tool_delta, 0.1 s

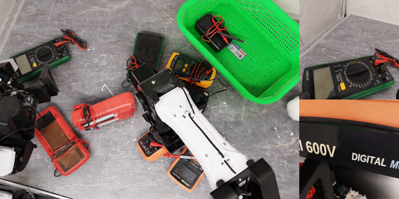R 53 711 109, 14 96 -22, 54 -26 -80, 81. L -325 660 275, -13 27 95, 98 -9 16, 88. Camera 750, 0 96 29, 100 0 0

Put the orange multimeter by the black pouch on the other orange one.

R500511457508501500493 L500500500
